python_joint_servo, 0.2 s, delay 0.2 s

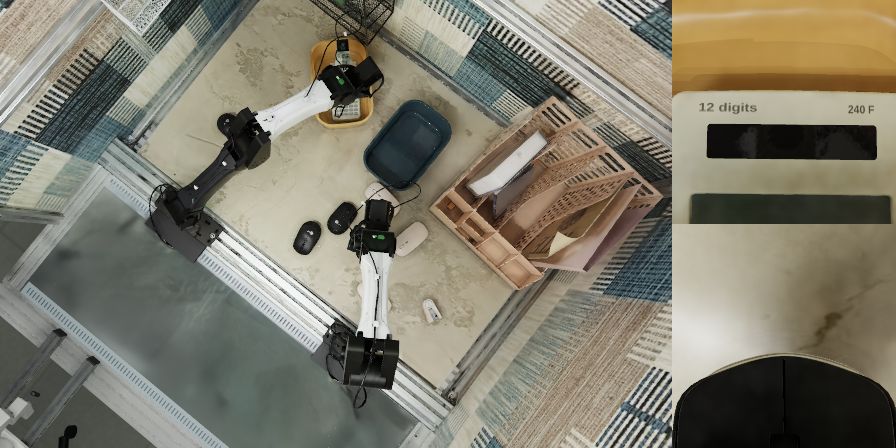R joints 33 97 67 -59 0 13, 252 -144 68, 0 1 -100, 33 -94 -1, 61. L joints -18 155 143 -60 -25 -55, 574 196 20, 38 32 -87, 66 -75 1, 90. Camera 202 -97 1187, 3 5 -100, 62 -79 -2
right.servo_j([0.576, 1.695, 1.161, -1.021, 0.000, 0.231])
right.gripper.move(0.061)
left.servo_j([-0.314, 2.702, 2.494, -1.055, -0.437, -0.968])
left.gripper.move(0.090)

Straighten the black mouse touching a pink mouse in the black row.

right.servo_j([0.576, 1.705, 1.186, -1.056, 0.003, 0.231])
right.gripper.move(0.045)
left.servo_j([-0.300, 2.659, 2.638, -1.263, -0.477, -0.934])
left.gripper.move(0.089)
